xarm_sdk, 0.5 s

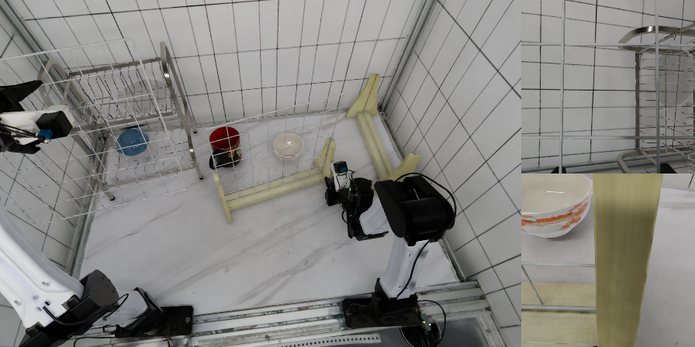R 408 -227 38, 88 28 -38, 30 -95 0, 12. L 295 374 529, 93 -28 -24, -27 -6 -96, 52. Camera -100 0 864, 55 0 -83, -4 -100 -3
right.set_servo_cartesian([408.4, -227.4, 37.9, 179.6, -67.9, 17.9])
right.set_gripper_position(108)
left.set_servo_cartesian([295.3, 374.5, 528.6, -104.0, -7.7, -104.7])
left.set_gripper_position(482)

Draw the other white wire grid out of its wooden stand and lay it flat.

right.set_servo_cartesian([394.8, -248.7, 40.9, 179.7, -68.5, 16.8])
right.set_gripper_position(0)
left.set_servo_cartesian([295.4, 374.3, 528.4, -104.0, -7.7, -104.7])
left.set_gripper_position(113)
